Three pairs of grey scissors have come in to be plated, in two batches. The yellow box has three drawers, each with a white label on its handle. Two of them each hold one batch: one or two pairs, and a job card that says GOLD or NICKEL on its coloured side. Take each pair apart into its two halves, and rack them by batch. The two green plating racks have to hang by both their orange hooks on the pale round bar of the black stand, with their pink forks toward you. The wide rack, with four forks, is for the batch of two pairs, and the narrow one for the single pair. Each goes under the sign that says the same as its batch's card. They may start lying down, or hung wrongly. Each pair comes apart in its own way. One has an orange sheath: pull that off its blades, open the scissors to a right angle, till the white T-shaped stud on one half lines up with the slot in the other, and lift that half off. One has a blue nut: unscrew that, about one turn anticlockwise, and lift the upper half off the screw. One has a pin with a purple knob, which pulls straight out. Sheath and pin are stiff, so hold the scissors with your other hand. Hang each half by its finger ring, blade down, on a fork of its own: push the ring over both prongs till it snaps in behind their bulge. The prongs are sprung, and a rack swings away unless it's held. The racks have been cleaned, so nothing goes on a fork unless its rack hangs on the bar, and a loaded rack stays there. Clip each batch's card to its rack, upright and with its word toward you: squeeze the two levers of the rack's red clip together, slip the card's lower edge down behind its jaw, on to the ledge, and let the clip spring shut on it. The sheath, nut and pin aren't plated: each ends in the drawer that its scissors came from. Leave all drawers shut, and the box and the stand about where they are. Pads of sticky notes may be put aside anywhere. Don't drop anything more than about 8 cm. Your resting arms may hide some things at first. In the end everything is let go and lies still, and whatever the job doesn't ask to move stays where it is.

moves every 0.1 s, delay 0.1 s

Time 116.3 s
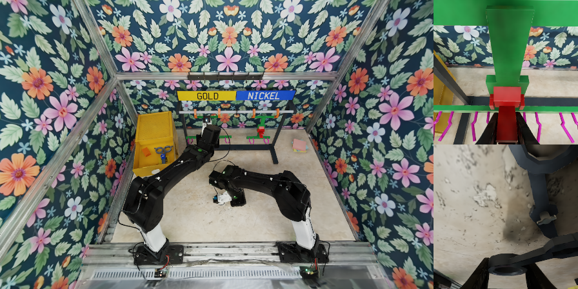C550 R533708332534594502493500600040 L492656397500544590600499501016

R501502501 L500504498
L500504498
L499504498
L500504498
L500503499
L500503499
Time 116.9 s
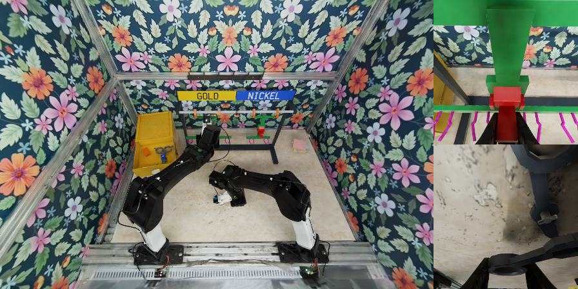C550 R533708332534594502493500600040 L492656397500544590600499500016

L500503499
L500503499
L500503499
L500502499
L500502500
L500502500
hold
R500493498502502501490
R500484497504503503490
R500481494509508507490
R499481491513512511490
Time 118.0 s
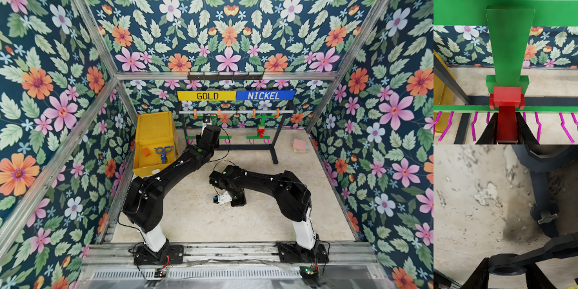C550 R533708332533594503494499600040 L492656397500544590600499500016

R497484490516515514490
R493487492518516516490
R491490496518518518490
R490490499519519519490
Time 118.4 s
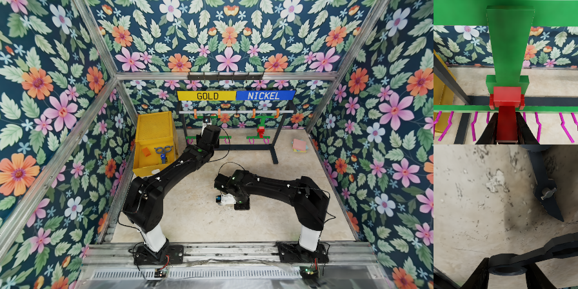C550 R535703327523597511506487599040 L492656397500544590600499500016

R488489501518520521490
R487489502518520521490
R486488504516520522490
R486488505516520523490
